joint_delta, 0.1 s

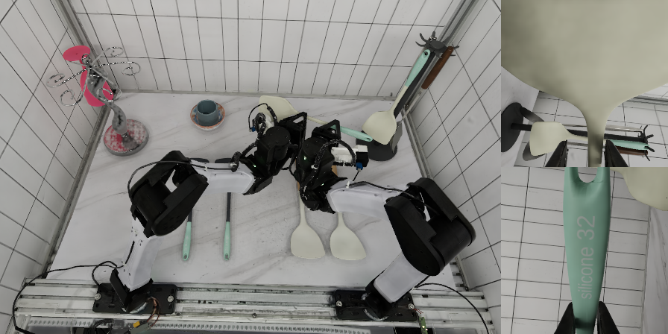R joints 36 96 45 51 66 85, 408 -197 228, 87 -50 0, -5 -9 -99, 13. L joints -49 121 77 42 -18 -97, 440 -116 213, 86 -51 -4, 9 7 99, 28. Camera -126 30 850, 54 -1 -84, 2 -100 2

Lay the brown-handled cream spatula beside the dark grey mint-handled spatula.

R500500500500500500487 L504507520496499499500
